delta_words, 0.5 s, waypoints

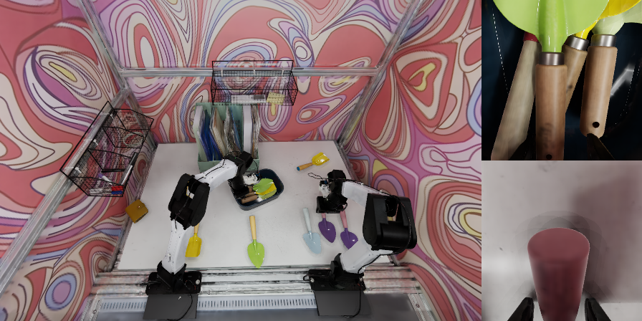R 381 861 412, -3 100 9, 100 3 -1, 40. L -6 828 485, 11 99 5, 43 0 -90, 40. Camera 880, 0 77 64, 100 0 0

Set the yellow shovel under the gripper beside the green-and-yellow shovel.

R right 14 up 69 away 49 tipaway 4 cw 10 tipright 5 open 1 L right 1 up 71 away 3 tipaway 0 open 1
